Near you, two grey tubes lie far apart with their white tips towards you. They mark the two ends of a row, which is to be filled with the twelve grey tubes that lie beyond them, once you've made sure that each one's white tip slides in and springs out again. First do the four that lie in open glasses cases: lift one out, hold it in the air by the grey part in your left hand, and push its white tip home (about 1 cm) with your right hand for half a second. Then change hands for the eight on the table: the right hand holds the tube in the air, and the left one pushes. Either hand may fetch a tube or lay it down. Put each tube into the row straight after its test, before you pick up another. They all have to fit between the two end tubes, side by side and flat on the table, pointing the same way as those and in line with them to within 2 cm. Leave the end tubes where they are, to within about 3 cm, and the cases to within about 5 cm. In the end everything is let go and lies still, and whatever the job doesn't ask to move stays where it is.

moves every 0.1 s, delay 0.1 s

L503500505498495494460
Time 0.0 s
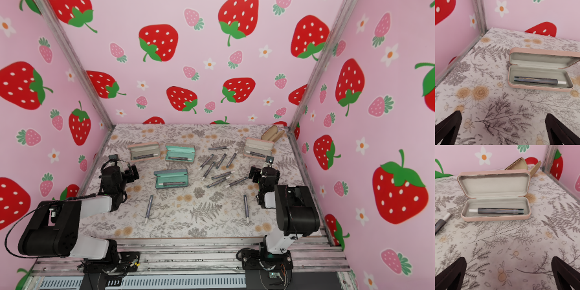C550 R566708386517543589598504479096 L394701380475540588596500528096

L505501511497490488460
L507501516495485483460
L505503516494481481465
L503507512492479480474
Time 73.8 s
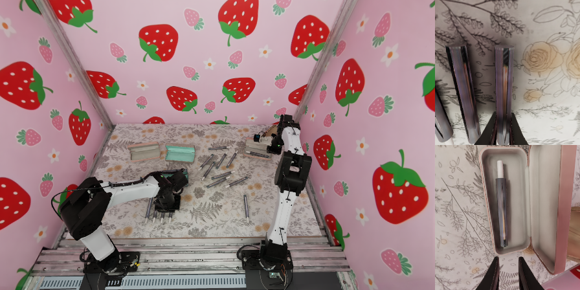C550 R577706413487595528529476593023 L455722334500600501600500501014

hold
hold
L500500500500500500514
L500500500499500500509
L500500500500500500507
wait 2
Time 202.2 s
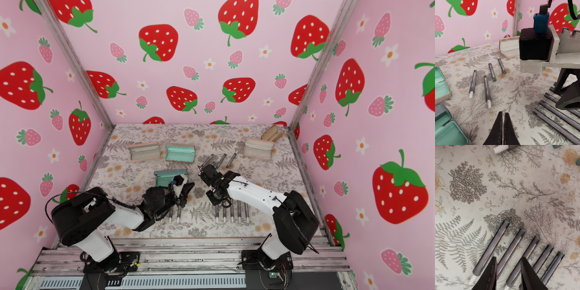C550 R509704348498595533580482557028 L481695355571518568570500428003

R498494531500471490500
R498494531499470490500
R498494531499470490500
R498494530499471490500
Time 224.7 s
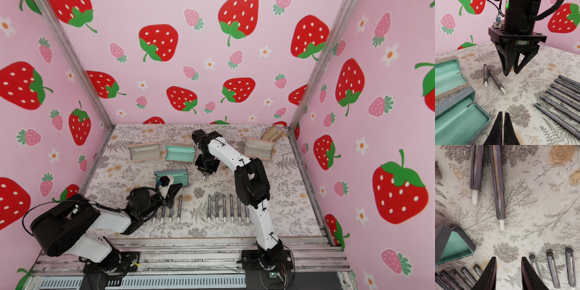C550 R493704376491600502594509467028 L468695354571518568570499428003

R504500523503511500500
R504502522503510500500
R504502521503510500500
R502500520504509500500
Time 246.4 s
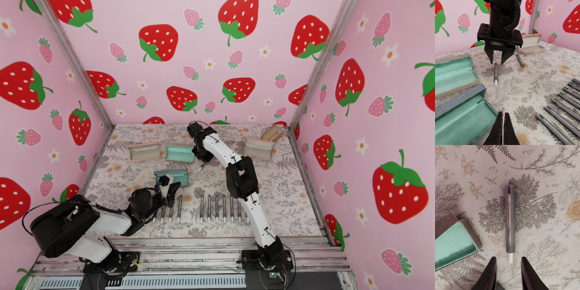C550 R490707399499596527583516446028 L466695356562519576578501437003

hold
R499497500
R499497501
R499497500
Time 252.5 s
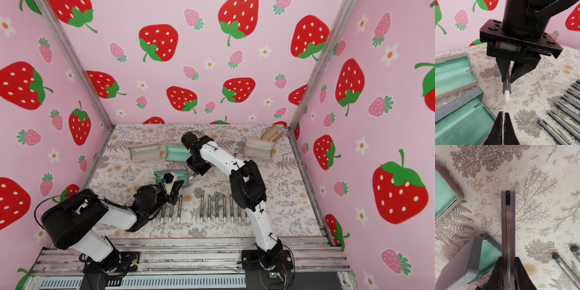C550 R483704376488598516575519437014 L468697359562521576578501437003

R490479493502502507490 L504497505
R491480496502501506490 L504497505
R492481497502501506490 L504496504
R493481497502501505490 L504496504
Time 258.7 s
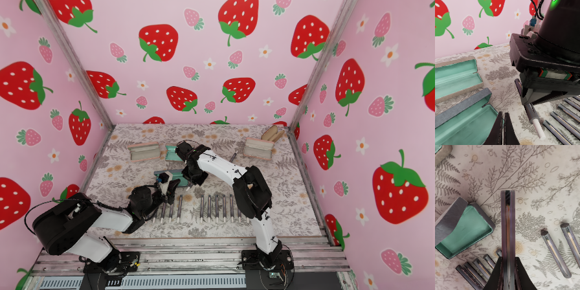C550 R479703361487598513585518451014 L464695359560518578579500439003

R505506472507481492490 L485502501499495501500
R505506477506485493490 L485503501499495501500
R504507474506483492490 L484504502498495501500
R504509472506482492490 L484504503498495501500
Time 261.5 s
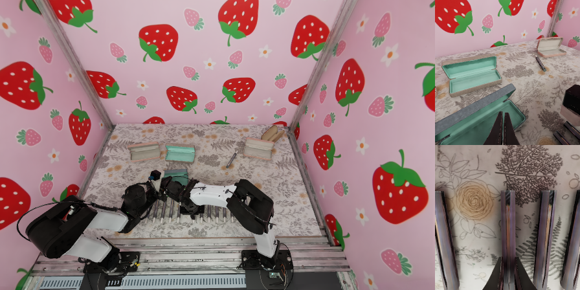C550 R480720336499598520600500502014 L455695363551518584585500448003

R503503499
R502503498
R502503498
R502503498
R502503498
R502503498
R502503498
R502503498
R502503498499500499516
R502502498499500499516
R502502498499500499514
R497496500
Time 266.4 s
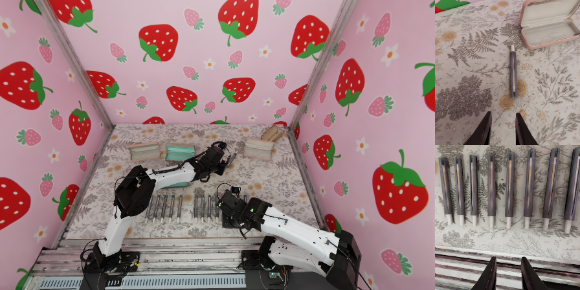C550 R519701318482594528598518505028 L514704392539566565586500449028

R497497502 L511513499495500504500
R498498501 L510510498496501503500
L510508499496501502500
L509508499496500502500
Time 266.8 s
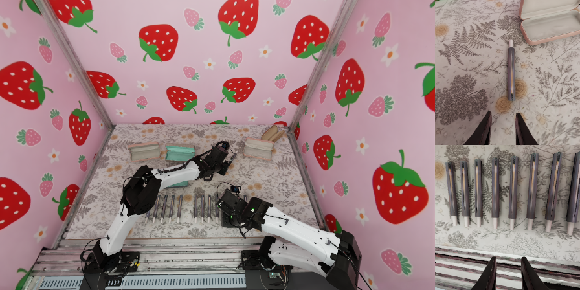C550 R518700319480594529598519505028 L516708393536569562586500449028

L510508500496500502500
L509508498497501502500
L507507497497501502500
L505506496
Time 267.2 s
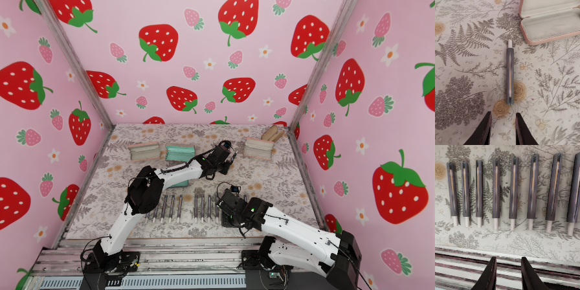C550 R518699319480594529598520505028 L518709394535571561587501450028

L505503496
L505502496
L505501497
L505501497
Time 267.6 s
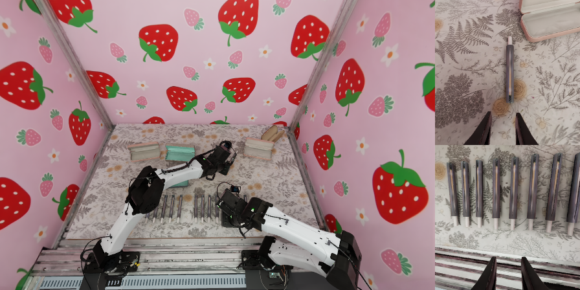C550 R518699319480593529598520505028 L518710393534572560586501450028

L503502498
L501502499
hold
hold
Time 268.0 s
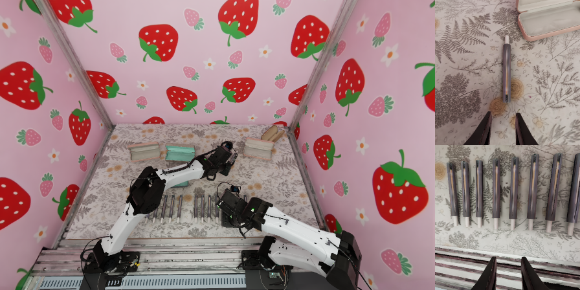C550 R518699319480593529598520505028 L519710393534573560586501449028

hold
hold
L503509508
L506517515501501500500
L507523518
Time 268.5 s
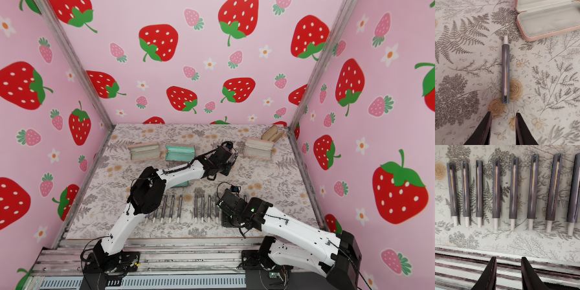C550 R518699319480593529598520505028 L520711393535572559586500449028

L504519512
L502513512501502500500
L503505513502502499500
L505503515503502498500
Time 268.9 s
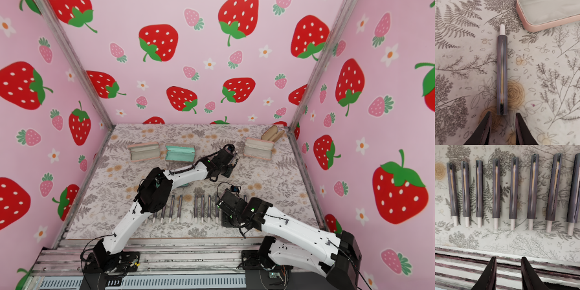C550 R518699319480593529598520505028 L522719395534574557585500448028

L504505513502502499500
L503507511
L502507510
L501506509
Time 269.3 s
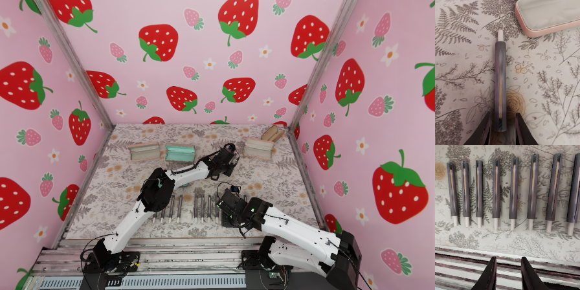C550 R518699319480593529598520505028 L524721398536573557585500447028

L500506508
L499505508
L498504506
L497502505
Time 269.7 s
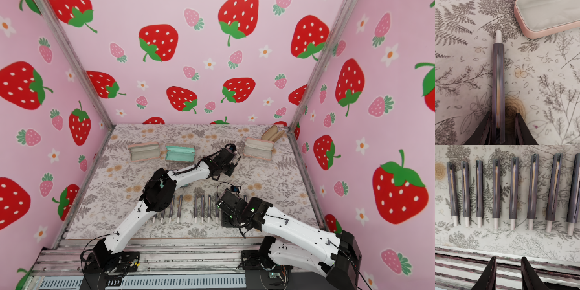C550 R518699319480593529598520505028 L525723399537573558585499447028

L496502504
L496502504
L496502504
L497502504
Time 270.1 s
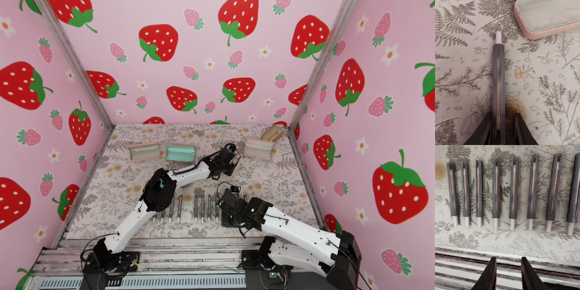C550 R518699319480593529598520505028 L525723400537573558585500447028

L498502503
L499502501
hold
hold
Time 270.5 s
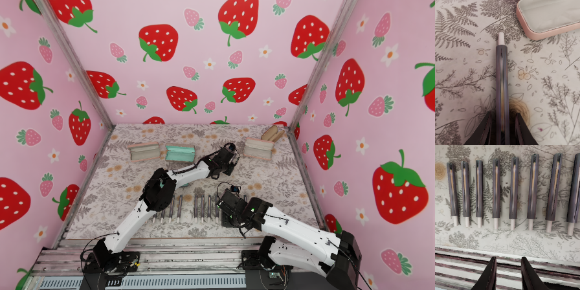C550 R518699319480593529598520505028 L524723401537573558584500446028

hold
hold
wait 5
L499501499500500500472
L499502499500500500472
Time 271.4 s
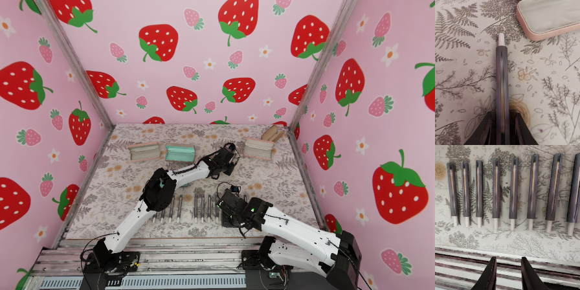C550 R518699319480593529598520505029 L524723401537572558584500446020

L500502499500500500487
L499501498499500501488
L499502497499500501488
L499502497
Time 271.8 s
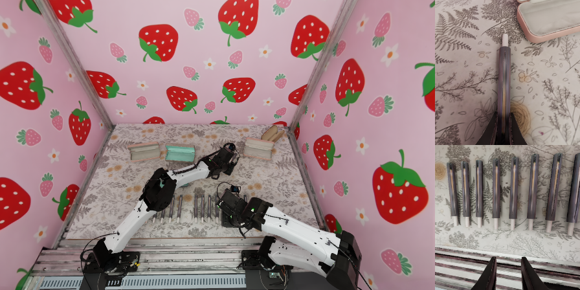C550 R518699319480593529598520505029 L525723401537571559584500446013

L499502497
L499502497
L499502498
L499501498
L498501498
L498502498
L498502498
L498502498
L498502498
R500500500500500500506 L497486497501502500490
R500500500500500500506 L496472495503503500490
L496461495505504499490
L495453494510510499490
L495447494515515499490
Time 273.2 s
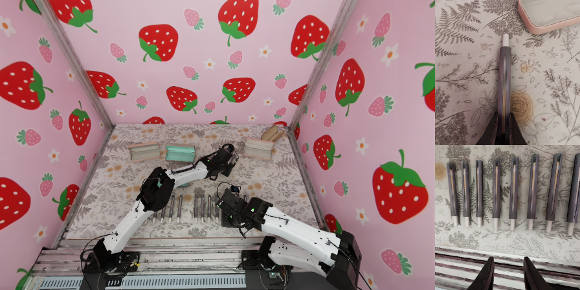C550 R518699319480593529598520505034 L521722398536573558583503445013

L494443493520520498490
L495439498524522495490
L495437501527524493490
L496434503529525492490
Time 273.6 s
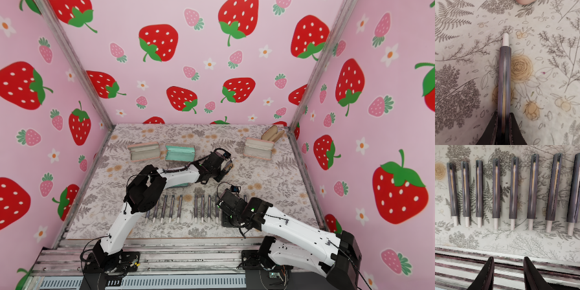C550 R518699319480593529598520505034 L512722390539574554572513431013

L499432504531525490490
L501431503532526489490
R502487506498493501500 L502432502533526489490
R504473512496486503500 L501433502532526490490
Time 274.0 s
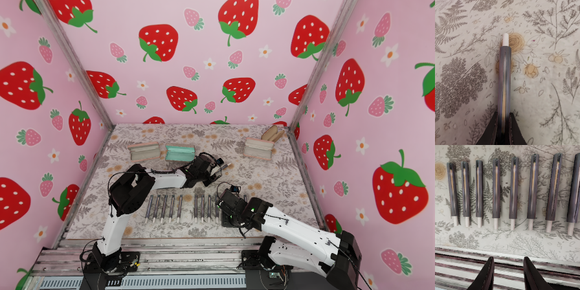C550 R519699319480594529598520505034 L502720384551568553551526418013

R502473511496485503500 L507435507528520489490
R498471508495478503500 L507435506528520489490
R498474504492472502500 L504437503529522489490
R499480503492477502500 L505442502525518490490
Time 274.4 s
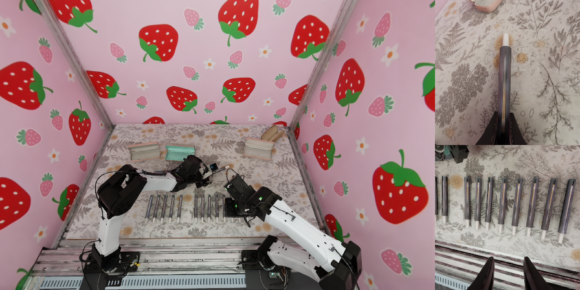C550 R520689326473593527596524513034 L498717381559562551537536414013

R491482509492475503500 L502442502526519490490
R484485511491471504500 L500441500528521491490
R485487509493477504500 L503444501525518490490
R479492514494476506500 L500444501526519491490
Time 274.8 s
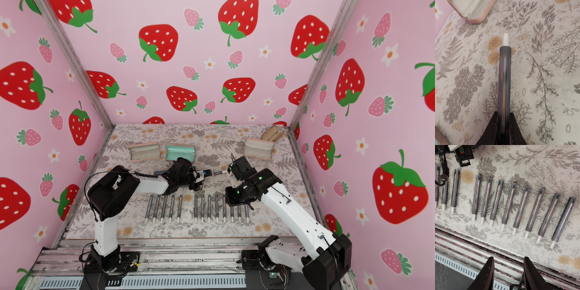C550 R519683333469594515592526529034 L492716377567558547522545413013

R475499514493474507500 L500444499527521491490
R477500513494479507500 L501447499524518492490
R474503517494478507500 L499447498525519492490
R471504517494477508500 L497448496527522492490
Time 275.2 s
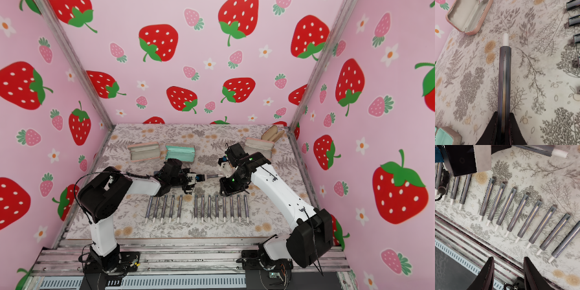C550 R513683339465594503585530544034 L488713374574553542509554416013

R474502516495481508500 L499452497524519492490
R473506517494480508500 L496453496525520493490
R472505517493478508500 L495453493527522494490
R476503514493481508500 L498455494524519493490
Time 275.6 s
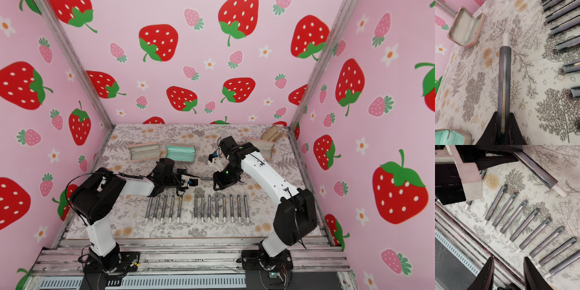C550 R506684346462592493574535557034 L483711371579549535496563422013

R476505514493481508500 L496456495524519494490
R480505508492481507500 L497460493523519495490
R478504510492482507500 L494463492522519495490
R485504504492486506500 L497465495518515495490
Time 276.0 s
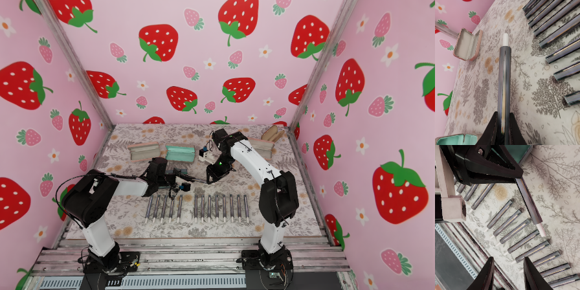C550 R499686355460590484562539568034 L479707368584545529485572432013

R488504498491488505500 L499467496517513495490
R490502497491489505500 L501469496516512495490
R488502499492490505500 L500469496515512495490
R489504498492491504500 L500469498514511495490
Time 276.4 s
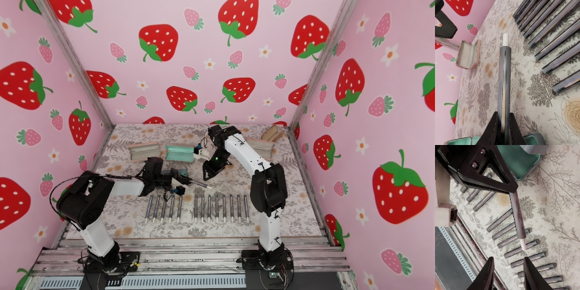C550 R494687359460589478552542574034 L476706365587544524478577440013

R491505496491492504500 L500469499513510495490
R491504495492493504500 L501469500513509495490
R491504495491493504500 L501470501513508495490
R491503495491493504500 L501470501513508494490
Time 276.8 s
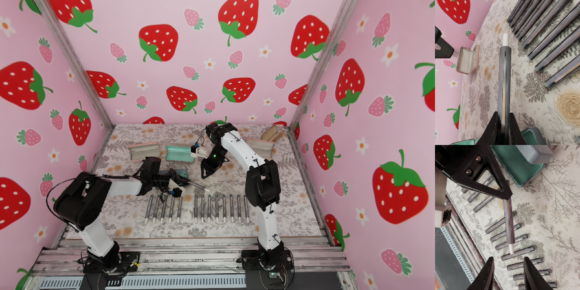C550 R493688361461588475548543576034 L474706363588544520474579444013

R492503494492494503500 L502470502512507494490
R494503491492495503500 L503471503511506494490
R497503489492497503500 L504471503510505494490
R497502490493498503500 L505471504509505494490
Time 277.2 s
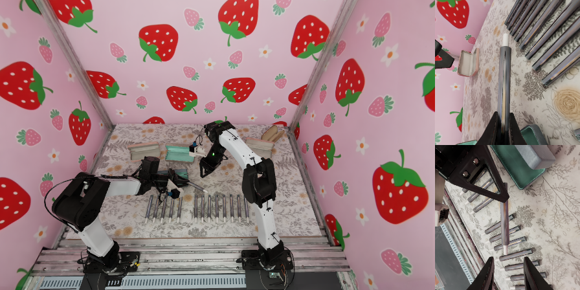C550 R492688363461588472544544578034 L473705363588543519472580447013

R496503491493498503500 L505471505509504494490
R496503490493498503500 L505471506509504494490
R497503492493499502500 L504473507508503494490
R498502495495499501500 L504479507507502495490
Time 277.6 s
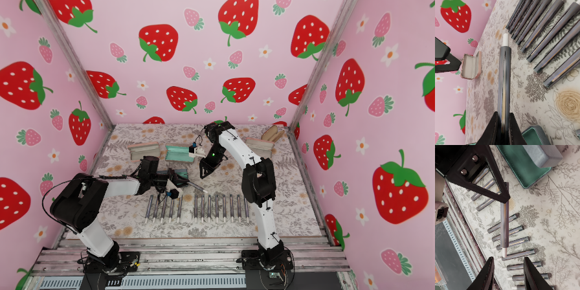C550 R491688361460586469543548577034 L473703362590541518472582450013

R499500497 L503487506505501497490
L502494503503500499490
L501498502
hold
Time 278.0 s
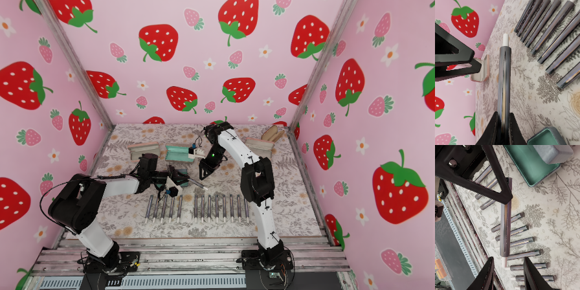C550 R491689360460585465542551575034 L474698364591537518475585455013

hold
hold
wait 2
R498508495500502499500
R496513491500503498500
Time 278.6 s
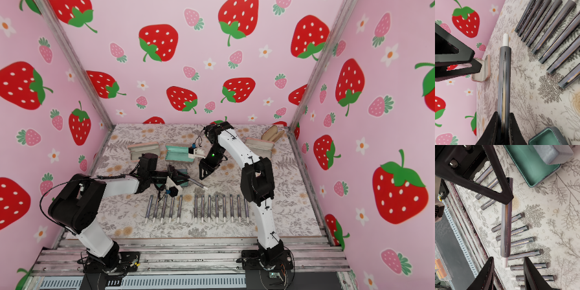C550 R491688360460585465542551575034 L474698364591536518475586455013

R495517488500505498500
R495507492502504499500
R493500497505503501500
R494497501506503502500
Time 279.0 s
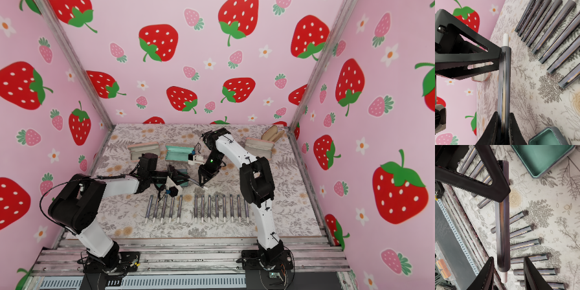C550 R490695357462584462545553572034 L474698364591537518475586455013

R495500498504503501500
R495502497503502500500
R495502497503502500500
R495502497503502501500
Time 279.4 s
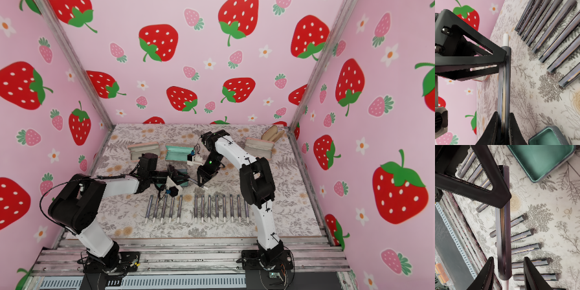C550 R488697356461585464545552572034 L474698364591537519475586455013

R496503496503502500500
R497499498503502501500
R498495499504501501500
R499493500504501501500
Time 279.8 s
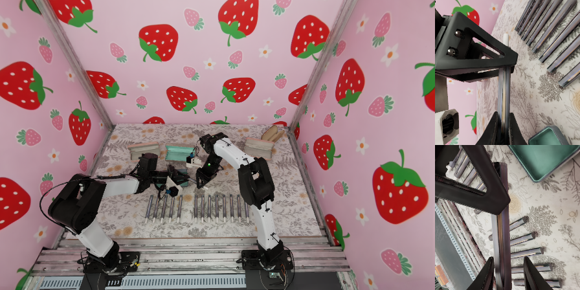C550 R487700355461585463546552572034 L474698364591537519475586455013

R500492499503501501500
R500493499503501501500
R500493499503501501500
R500494499
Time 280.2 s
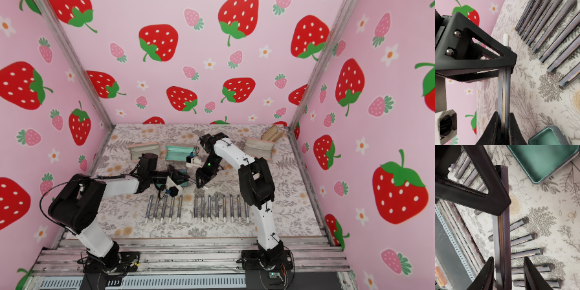C550 R487699355461585465546552572034 L474698364591537519475586455013

R499496500
hold
R500502500
R501503500
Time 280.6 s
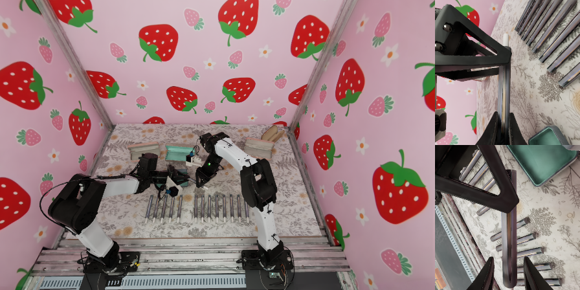C550 R487697355459585467546551573034 L474698364591537519475586455013

R501502500
R501502500
hold
hold
R501501500500500499466
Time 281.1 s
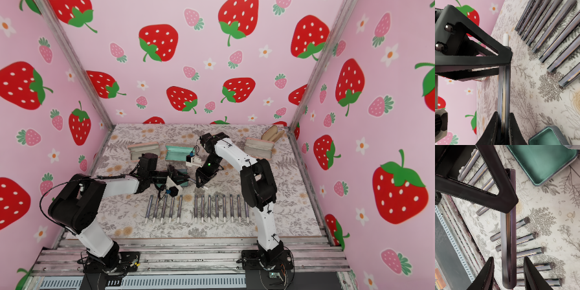C550 R487697355459585467546550573034 L474698364591537519475586455013

R501501500500500499466
R501501500500500499486
R500501500500500499487
R501501500500500499487
hold
L500500500500500500522
L500500500500500500522
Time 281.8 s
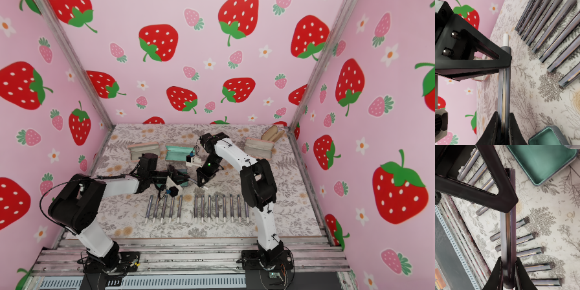C550 R487697355460585467546550573014 L474698364591537519475586455014

L500500500500500500517
hold
R498499499
R498499499
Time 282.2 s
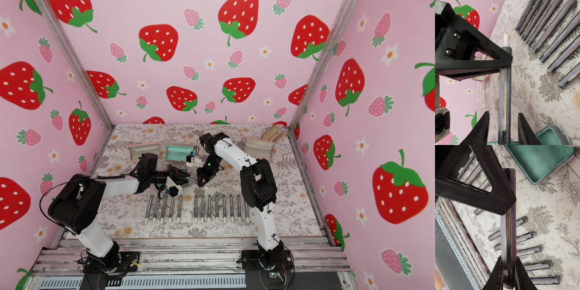C550 R488698355461586467547549573014 L474698364591537519475586455033

R499499499
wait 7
L486495497
L473489494
L473490492
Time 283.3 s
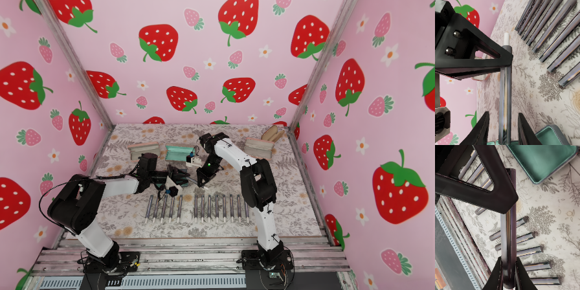C550 R487698355461586467547550573014 L473697365591537520475586455033

R498498504499508499490 L483496489494498496500
R496496506499516497490 L496507485488496492500
R495494509499523496490 L500511484483492489500
R494492511500526496490 L501503490484489487500
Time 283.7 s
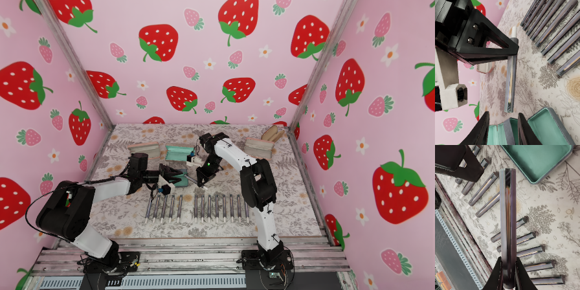C550 R487698356460586468553551568014 L466695363590535524481584450033

R495489511501528495490 L503495495486487485500
R494488512502528495490 L502491499487485485500
R495489513502529494490 L501491500487484485500
R496491514502529493490 L500491501487483486500
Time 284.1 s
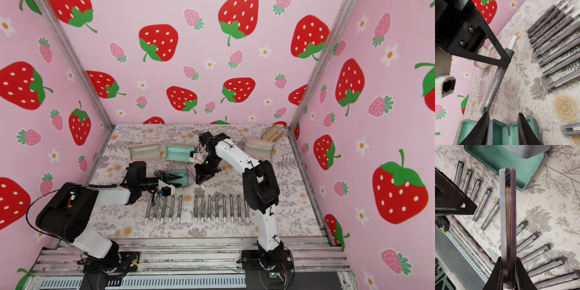C550 R485695358456586476570550551014 L466697360591529529498575434033

R496493515502530493490 L500491502487482486500
R496494516503530493490 L499492502487482486500
R497495517503530493490 L498493503487481485500
R497495518503530493490 L497493503487481485500
